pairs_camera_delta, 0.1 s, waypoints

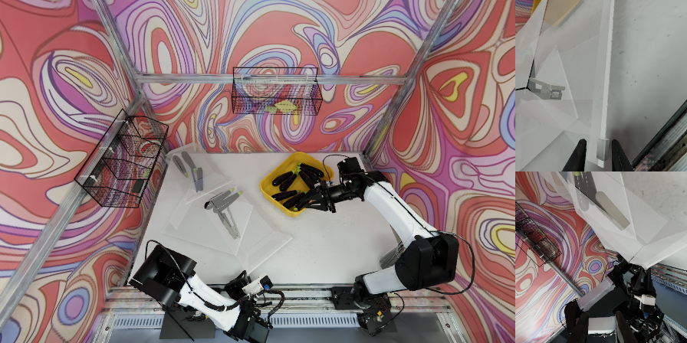R 172 110 749, -90 31 32, 39 89 24, 25. L -44 382 764, 15 -25 96, 52 84 14, 21. Camera 892, 0 -64 -77

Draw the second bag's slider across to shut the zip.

R: position x=+0 y=+1 z=+1 rotation rx=-0.2 ry=-0.2 rz=+0.3 grip=+1 | L: position x=+0 y=-5 z=-22 rotation rx=+0.5 ry=+0.6 rz=+0.0 grip=+1
